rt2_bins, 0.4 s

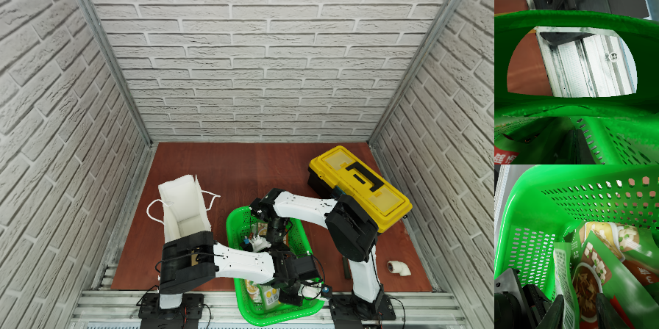R 102 -9 76, -71 17 -69, 68 42 -60, 29. L 31 -107 28, -13 -41 -90, -96 26 2, 0. Camera -121 59 883, 63 1 -78, 1 -100 0

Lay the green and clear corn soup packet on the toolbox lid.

0 121 129 131 123 125 147 187 128 128 128 128 128 128 255
